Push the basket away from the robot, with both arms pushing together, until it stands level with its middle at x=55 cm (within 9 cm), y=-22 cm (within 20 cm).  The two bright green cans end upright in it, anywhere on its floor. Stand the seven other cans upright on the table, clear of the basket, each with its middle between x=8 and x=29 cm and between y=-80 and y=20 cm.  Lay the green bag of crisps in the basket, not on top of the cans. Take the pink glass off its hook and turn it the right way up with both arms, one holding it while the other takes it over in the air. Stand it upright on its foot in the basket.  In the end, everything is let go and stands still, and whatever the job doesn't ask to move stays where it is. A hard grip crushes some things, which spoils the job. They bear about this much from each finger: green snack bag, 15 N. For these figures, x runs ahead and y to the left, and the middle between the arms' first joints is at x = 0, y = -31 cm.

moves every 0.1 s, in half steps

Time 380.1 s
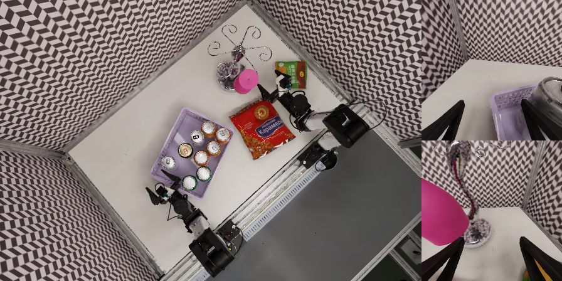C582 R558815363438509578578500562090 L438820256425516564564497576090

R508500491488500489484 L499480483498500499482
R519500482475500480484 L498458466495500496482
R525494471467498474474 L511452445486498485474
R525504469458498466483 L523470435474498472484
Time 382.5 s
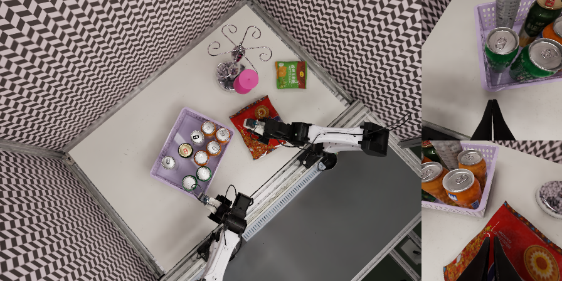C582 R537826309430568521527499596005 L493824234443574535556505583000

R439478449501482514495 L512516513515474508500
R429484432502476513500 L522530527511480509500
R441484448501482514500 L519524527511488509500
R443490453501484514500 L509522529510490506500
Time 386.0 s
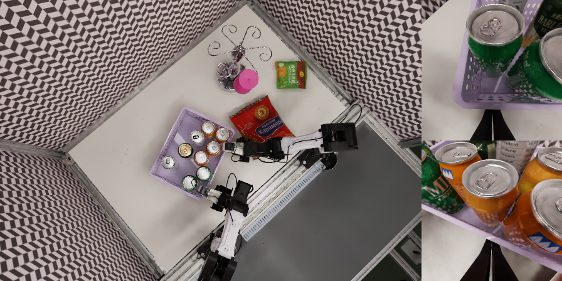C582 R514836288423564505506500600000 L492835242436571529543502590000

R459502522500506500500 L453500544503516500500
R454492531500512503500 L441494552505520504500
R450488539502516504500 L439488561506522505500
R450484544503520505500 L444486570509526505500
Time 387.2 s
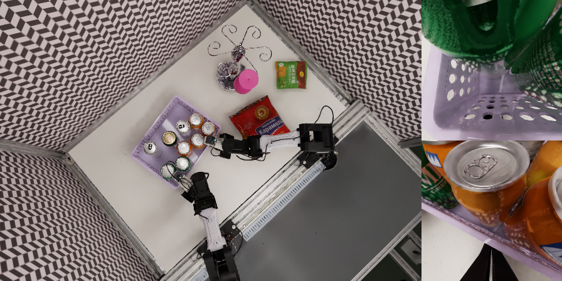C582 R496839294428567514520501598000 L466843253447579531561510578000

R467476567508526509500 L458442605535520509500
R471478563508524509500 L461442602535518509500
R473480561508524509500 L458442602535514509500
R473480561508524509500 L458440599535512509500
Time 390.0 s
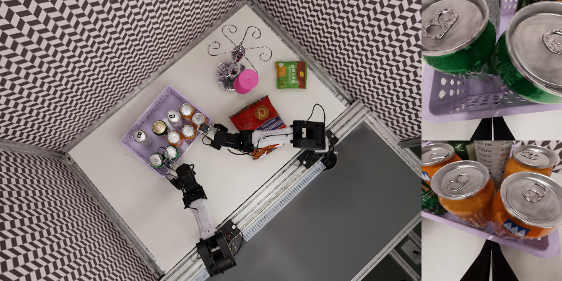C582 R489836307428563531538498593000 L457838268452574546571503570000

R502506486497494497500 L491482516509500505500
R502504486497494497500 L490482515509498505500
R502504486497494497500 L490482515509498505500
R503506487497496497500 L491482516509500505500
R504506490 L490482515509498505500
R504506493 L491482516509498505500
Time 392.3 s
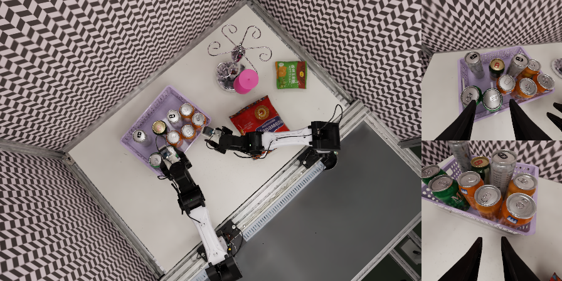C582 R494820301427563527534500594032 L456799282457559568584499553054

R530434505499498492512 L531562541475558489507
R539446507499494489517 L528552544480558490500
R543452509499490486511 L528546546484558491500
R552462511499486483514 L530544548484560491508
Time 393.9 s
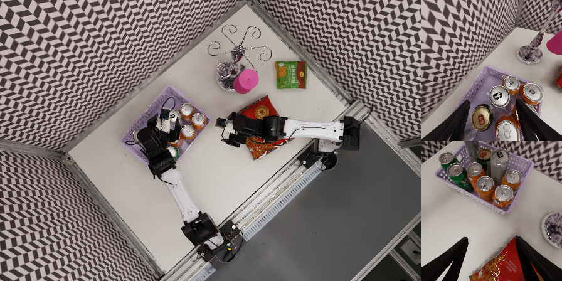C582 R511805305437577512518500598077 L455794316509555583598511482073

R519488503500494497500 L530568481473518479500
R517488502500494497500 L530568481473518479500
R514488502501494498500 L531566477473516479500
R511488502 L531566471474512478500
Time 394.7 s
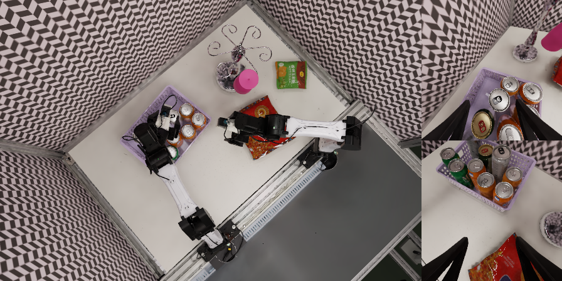C582 R513804305439578510515499599077 L456796318517557581596510473073

R504490501 L525560469476504479500
R502492501 L521552473478502483500
L518542476482502487500
L513530482487500491500
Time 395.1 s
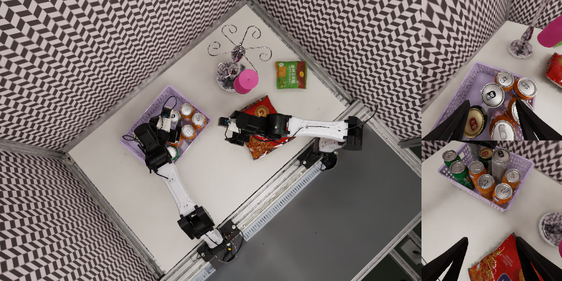C582 R514803305438578509514499599077 L458801316522561576596502471073

L508518488491500495500
L502506494
hold
L499496502
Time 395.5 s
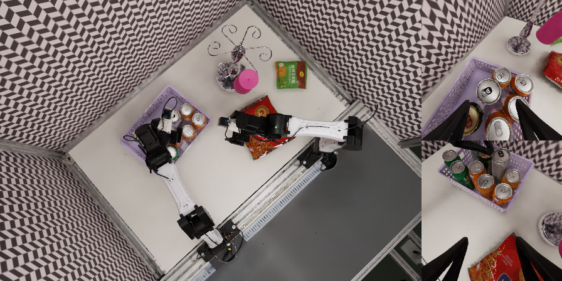C582 R514803305438578509514499599077 L459803314523563574596499471073

L497496503
L497496503
L497496503
L497496503
L497496503
L497496503
L497496503
L497496503
L497496503
L499496502
L497494503
L499494502
L498510520502490501500
L498524536502482501500
L498526536500482500500
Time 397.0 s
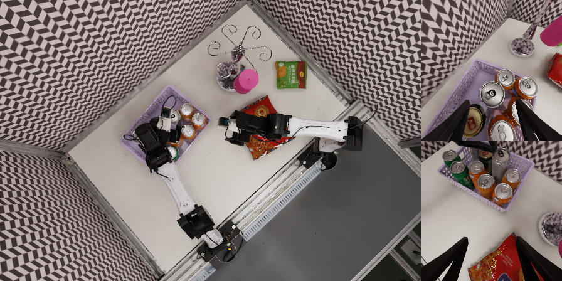C582 R514803305438578509514499599077 L457802316520562576596501473073

L502544528498484499500
L501550520497486497500
L498550514497486497500
L498542514497488497500
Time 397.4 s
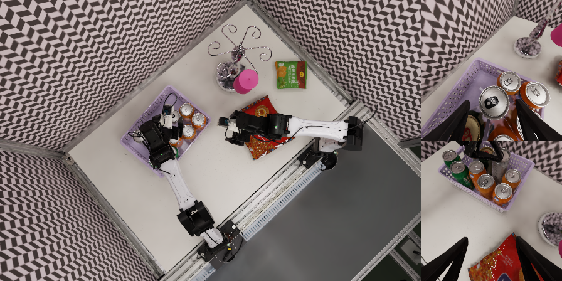C582 R514803305438578509514499599077 L457808320516562576598501479073

L501536511498492499500
L503532508498494499500
L505534504497494497500
L505536504497496497500
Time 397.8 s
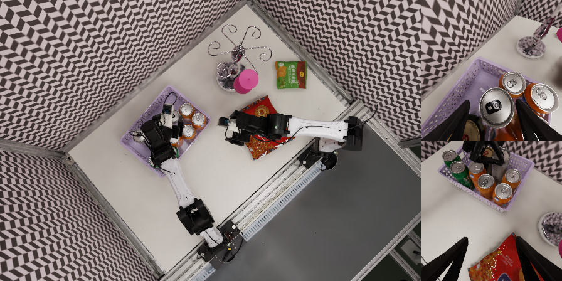C582 R514803305438578509514499599077 L457811321515562577598501480073

L506536502
L507534501
L507526501
L508520499
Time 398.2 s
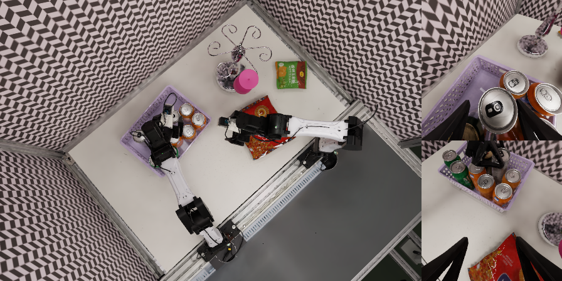C582 R514803305438578509514499599077 L457813321515562577598501480073

L508518499
L507518498
L507518498495496496500
L508520497494496498500
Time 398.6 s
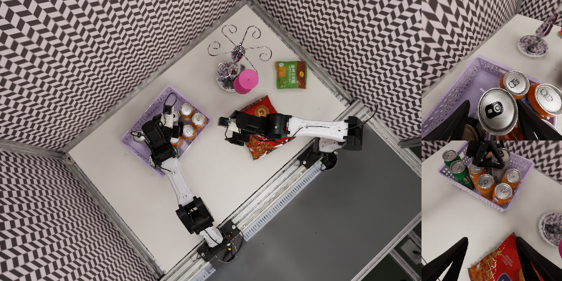C582 R514803305438578509514499599077 L457814322515562577598501481073

L507516498
L504510498
hold
hold
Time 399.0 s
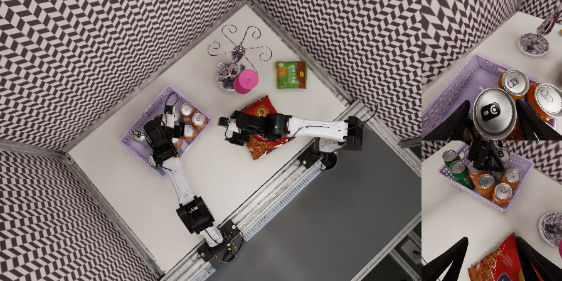C582 R514803305438578509514499599077 L458816321514563576598500482073

R496502502 L498502499500500500460
R493502505500498500500 L498500499500500500460
R489504506 L498500499500500500460
R488502505500496500500 L498500499500500500460
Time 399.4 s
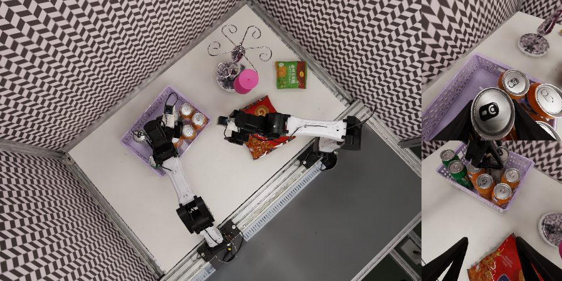C582 R513804306439578509515499599077 L458816321514563576598500482057

R487502502 L496470505507500504460
R487500502500494500500 L494442510513500506490
R490500502502494501500 L492424515516500509490
R489500504502494501500 L494396513516500509490
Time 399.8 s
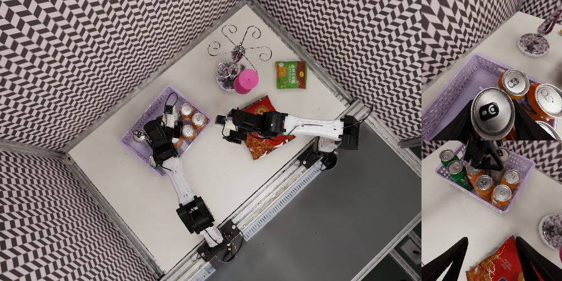C582 R511804307439579509513500599077 L458816321514564576598500482057

R489500504502492501500 L492368512516500509490
R486500504500492503500 L494340513517502507490
R490500502500494503500 L495354514520502507490
R490500499 L501356508519504506490
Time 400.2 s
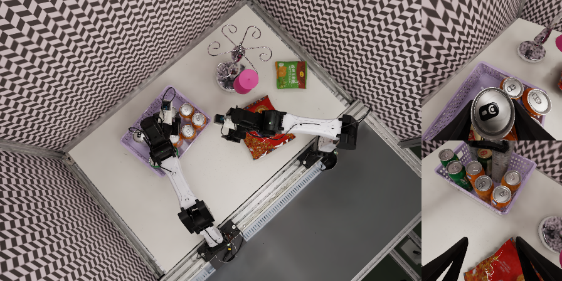C582 R510805308439579507512500599077 L457804323512563577599502483057

R489500501502494501500 L507366501514504505490
R489500501 L508378499513504503490
R487500502502494501500 L506368500516502506490
R487500502500494503500 L505370494514502505490
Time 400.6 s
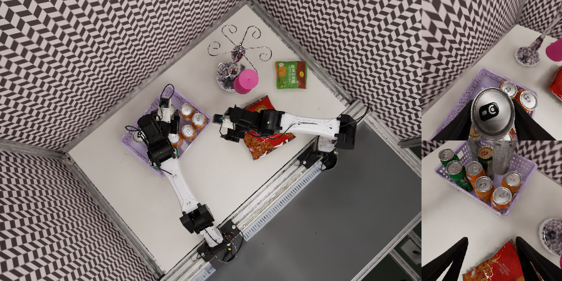C582 R509805309439579507510499599077 L457792322512563577599502483057

R485500505500492503500 L505362491513502503490
R487500502500494503500 L505382494513502503490
R486500504502494501500 L509398468513496503490
R485500502502492501500 L512416441510490501490
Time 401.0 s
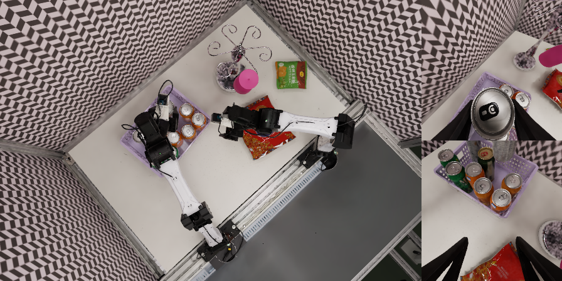C582 R508806310438579506509500600077 L457781322511561578599503484057

R483500504500492503500 L512414417510484501490
R485504505500492500500 L507392402517480505490
R490502502500494500500 L501376429525484511490
R489502501500492500500 L499382432531484514490
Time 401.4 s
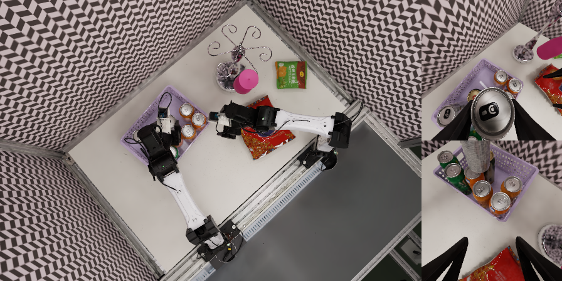C582 R505806311438578505507500600077 L458781308506567574600498493057

R490502499500492500500 L499400435528482514490
R492504501500494500500 L499424443523486510490
R492506501500494500500 L496420438525484511490
R490506502500494500500 L493412432528482514490
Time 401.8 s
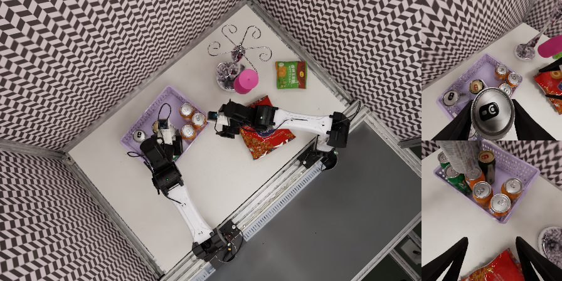C582 R504806312438578503505500600077 L459782297500568574600498501057

R486504504500492500500 L495416418528478514490
R487502502500494500500 L496408438528482517490
R489502501500492500500 L493406441529482518490
R492504501500492500500 L492414440528482517490
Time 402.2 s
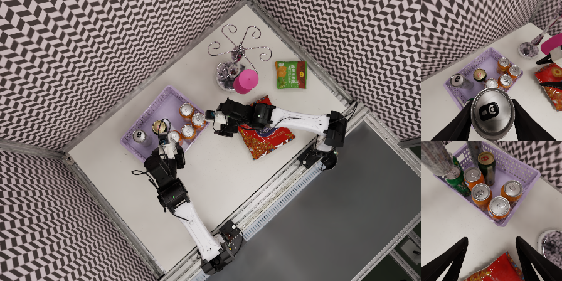C582 R502806313438578502503500600077 L459780285492567574599499511057

R490506502500492500500 L494426422525478514490
R492508501500494500500 L493426438525482514490
R490506499500494500500 L495426437524482516490
R489504501500492500500 L496430432522482514490
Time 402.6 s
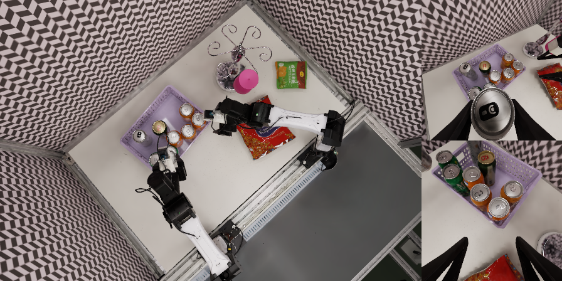C582 R500808314438578501502500600077 L459779274484565574598500521057

R486502504499492502500 L496438419521480513490
R489504504500492500500 L496438435519484514490
R490506502498494499500 L500440433518484513490
R490506499498492499500 L501446429516484512490
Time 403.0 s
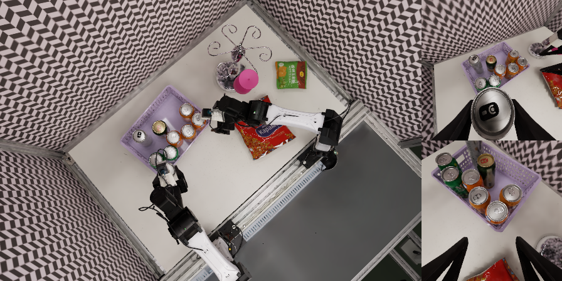C582 R498807315437578500500500600077 L458777262476564573595501531057

R490508499498492499500 L500452415515480510490
R494508500498492499500 L504452432514484512490
R494510500500492497500 L507462437515486513490
R493508499500492497500 L506478436514486512490
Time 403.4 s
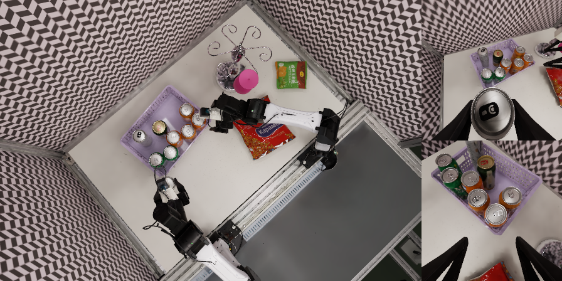C582 R496808316437577499498499600077 L458778250468564570591501541057

R490508499500492497500 L504492423514484512490
R494510498498494496500 L504480445512490513490
R497512497498494496500 L508492470514498515490
R498512499498494496500 L506510490515504516490
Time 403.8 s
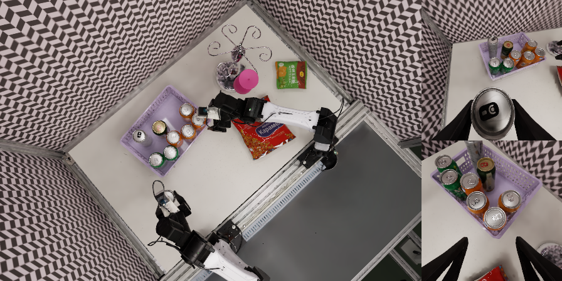C582 R494808317437577498496499600077 L458785239462566565586500551057

R497512500497494497500 L505532491515504516490
R498510499497494497500 L497506497515504519490
R497510497498494496500 L491494511519508524490
R498508496500494497500 L484494521522510530490
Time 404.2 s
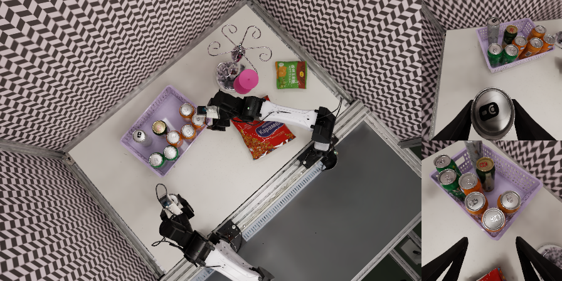C582 R493808318437577498495499600077 L460798236463569563585498552057

R495510496500494497500 L486512522522510530490
R500510494498494496500 L487498521520508526490
R498510496497494497500 L483492522520508526490
R498510499497494497500 L478484526522508530490
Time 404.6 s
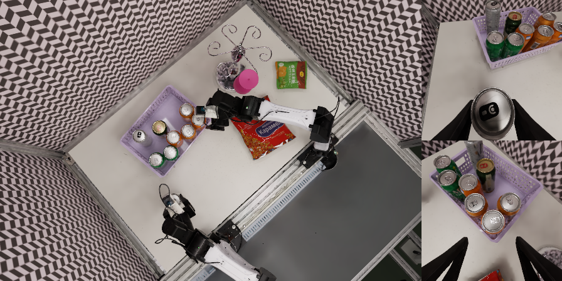C582 R492809319437577497494499600077 L460810236464569563585498552057

R498510499497494497500 L479490524522508530490
R500510497498494496500 L483476522519508527490
R498510496498494496500 L480466523522506527490
R498512496498494496500 L480464523520506526490
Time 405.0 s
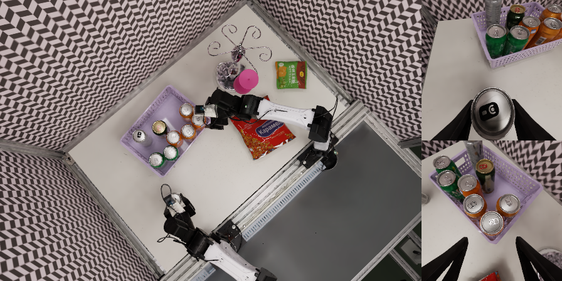C582 R491809319436577496493499600077 L460816236462566564586499551057

R498512496498494496500 L483470522519506524490
R500512497498494496500 L490476515512506516490
R501512496498494496500 L496482510509506511490
R501510496498494496500 L502486507505506507490
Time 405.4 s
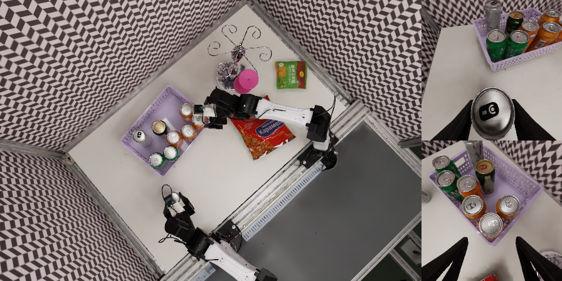C582 R490809320437577496492499600077 L459816237460563567586501551057

R501510496498494496500 L503492505505506504490
R501510496497494497500 L506498502503506503490
R502512494497496497500 L509502502502506501490
R502512494498496496500 L510500501
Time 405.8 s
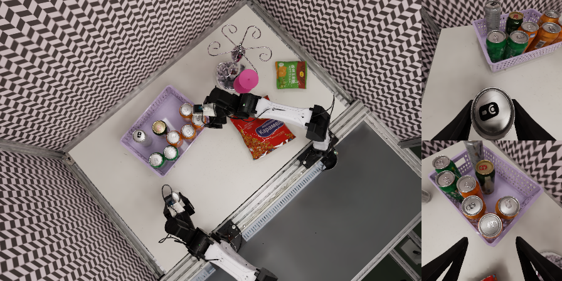C582 R490809320437577495491499600077 L459816237460563567586501551057

R504512493498496496500 L510500501
R504510493498496496500 L510500501
R504510493498496496500 L510502501
R504510493 L510502501
R504508493 L510502501
R502506494 L507502501
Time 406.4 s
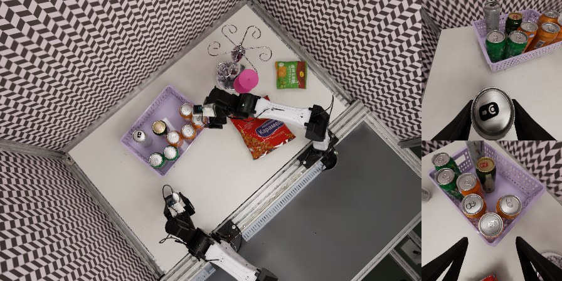C582 R490810320438578494490499599077 L459816237460562567587502550057

R501502496 L507502501
L504500501
L504500501
L504502501
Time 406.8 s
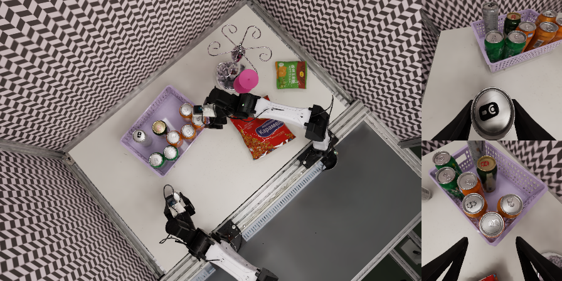C582 R490811320438578493489500599077 L459816237460562568587502549057

hold
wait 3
R483510498500502500500 L503500500500500497518
R469522496500504500500 L503500500500500497518
R457538497500508500500 L503500500500500497517
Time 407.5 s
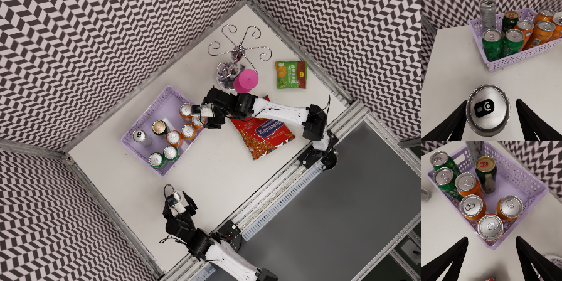C582 R488813320439579493489500599077 L461817237463563568588500548074

R457546494500508500500 L496496499
R463536497500508503500 L490494499
R472524502502508504500 L490492499
R481516507502508507500 L490492499
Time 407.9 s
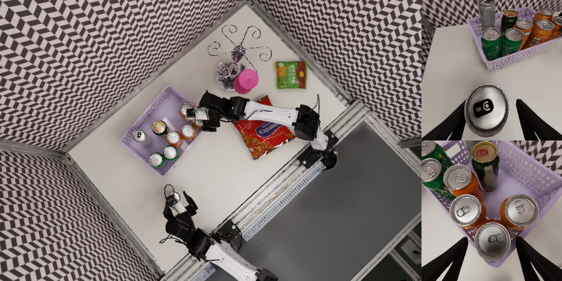C582 R484820318440580493490502600077 L461817237463563569588500547074

R485514505502506507500 L490492499
R489514504503506505500 L490492499
R496526502 L492492501
R500532500 L492492501
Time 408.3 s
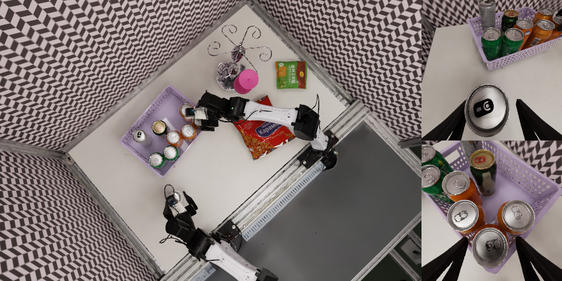C582 R482820319437578494491500600077 L461817237463563568588500548074

R500536500 L492492501
R500536500 L494492500
R500534500 L496494502
R501528498 L497494500
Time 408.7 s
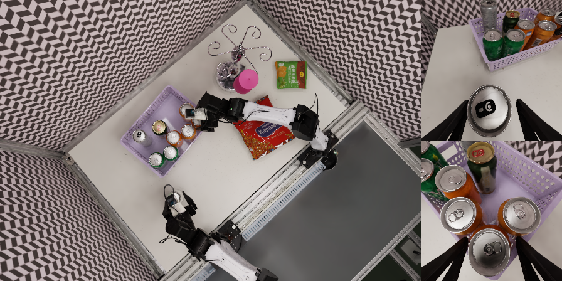C582 R482823319437578494491500600077 L460817237462563568588501548074

R501522498 L497494500
R501518498 L499496502
R501516498 L499496502
R501516498
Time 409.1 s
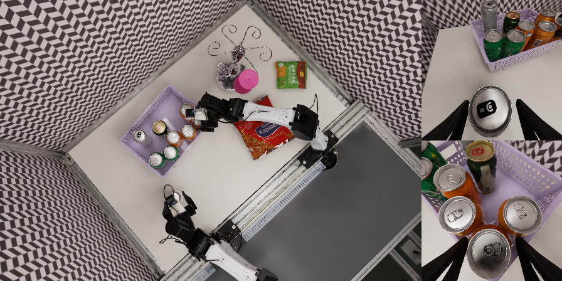C582 R482824319437578495491500600077 L460817237461562568587501549074

R501516498
R501514498
R500510500
R500504503
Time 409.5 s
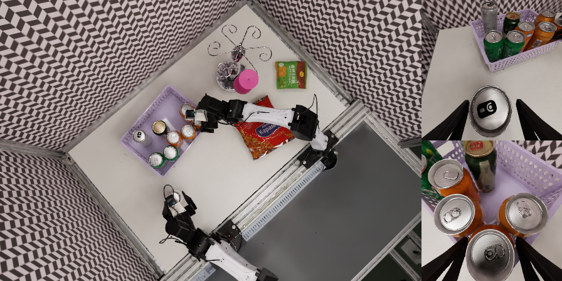C582 R482826319438578496493500600077 L460816237461562568587501549074

hold
hold
R503500500498500499460 L501484498500500500505
R503500500498500499460 L503468497500500500505
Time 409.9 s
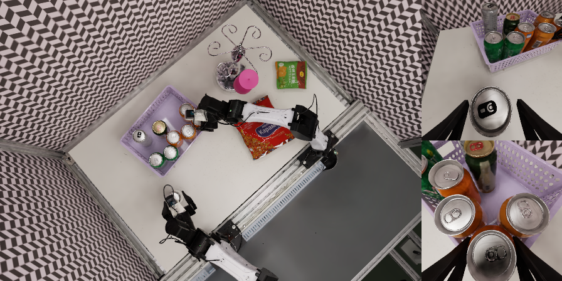C582 R482826319437578495493500600065 L459815238461561569587502549077

R502500501500500500460 L505452497
R503500503500500500460 L510452495
R490458505503500508460 L512450495494498492500
R479416508505500518490 L515448498494498489500
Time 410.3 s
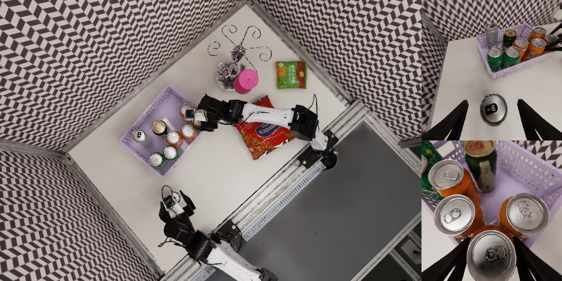C582 R482826319437578495493500600065 L458802238458558570587504549079

R481392507505500518490 L511468518492494488500
R482366508505500518490 L508496539489490485500
R483344507505500518490 L503522548488488484500
R485332505507500519490 L491524543488482487500
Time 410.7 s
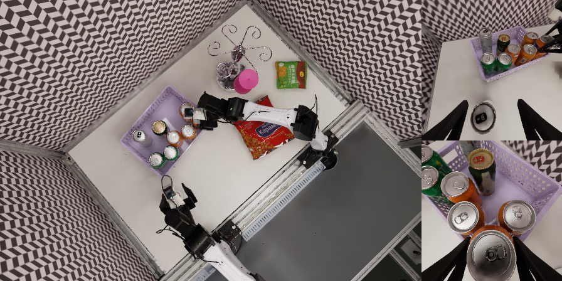C582 R482818319439579496493500600065 L461800246463564568588500548079

R485356505506500521490 L484510521494482495500
R489360504506498521490 L482498524497482500500
R505366491505498518490 L482496535499484502500
R517352480504498520490 L483502549498484499500
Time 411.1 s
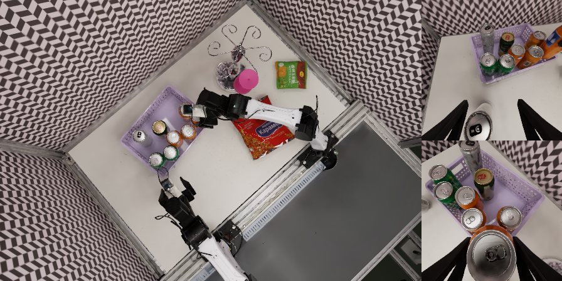C582 R482807319439579496494500600065 L459801252461567563585499553079

R525352474504498520490 L482508548497484497500
R545366455503498521490 L480506547497482500500
R557370441504498525490 L479502548499484502500
R565378435505498528490 L480502549499484502500
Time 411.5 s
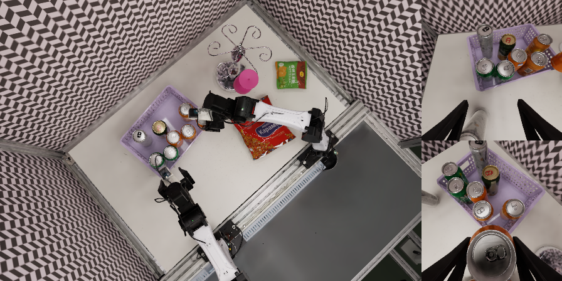C582 R488803315442581496494500600065 L458803260460569560582499557079

R563394435505498528490 L479504548497484500506
R553408443503500530490 L480504549497484500506
R549418447503500530490 L483506549497484500500
R549424447503500530490 L485508548497484500500
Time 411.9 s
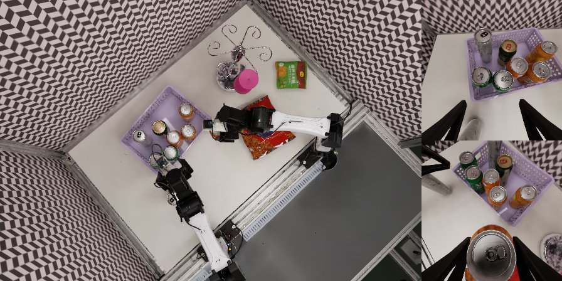C582 R502800304443582495493500600065 L455804269457571556579499561084

R546424447502500531490 L485508548497486500500
R545424446501502533490 L483508546496486499500
R537446452501502533490 L483510549496486499500
R527468460501502533490 L486512549496486499500
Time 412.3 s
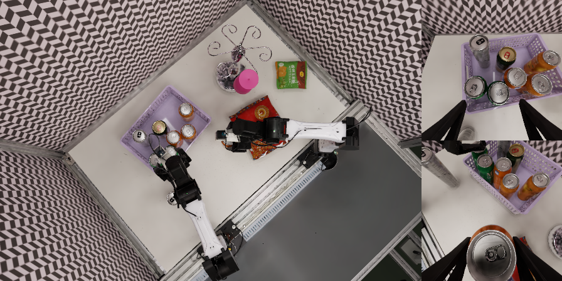C582 R514802293442581495492500600065 L453805279455572553576499565084

R519484466500502530490 L487516545494486498500
R499498480500504530490 L489516543494486498500
R480500490501504533490 L487516542491486498500
R467504498501502535490 L491520540490486496500
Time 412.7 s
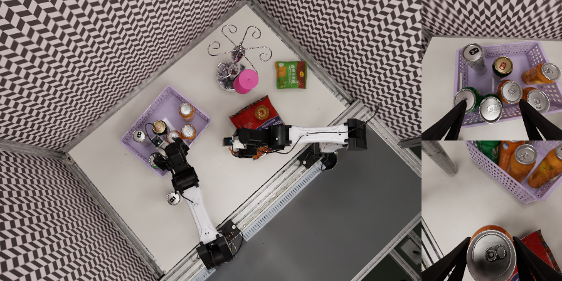C582 R521815290444583495492501600065 L451805289453572551572498569084

R459504501501502535490 L490526545487484497500
R455498500501500538490 L491530543486484495500
R450482499501500535490 L493530532486486495500
R449476498499500534490 L494530524486488495500
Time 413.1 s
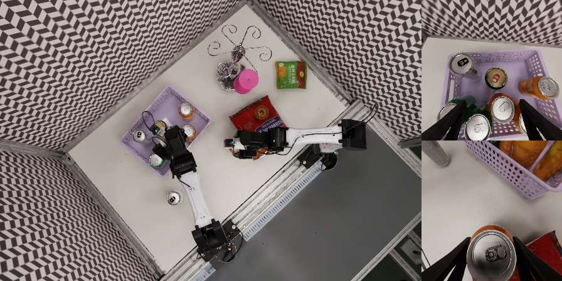C582 R522824290442582496493500600065 L449806299452573549569497572084

R450472499501498533490 L495530517484488497500
R454470497500498530490 L495528517486490498500
R466472496501498523490 L499530510486490498500
R476478497501498514490 L500528500484492497500
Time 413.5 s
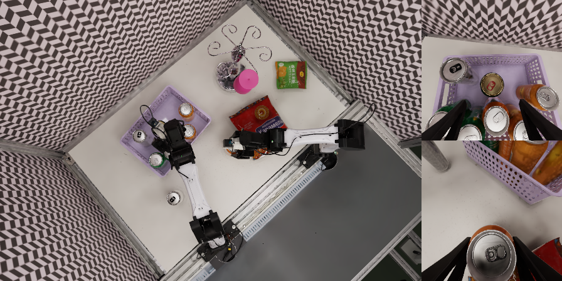C582 R519826290438578496493500600065 L448807304451574546566497575084

R486484498499498510490 L501526496486492498500
R490488496499498507490 L501524493486494498500
R495494496499498504490 L502526491486496498500
R498498496500498503490 L502526494486496498500
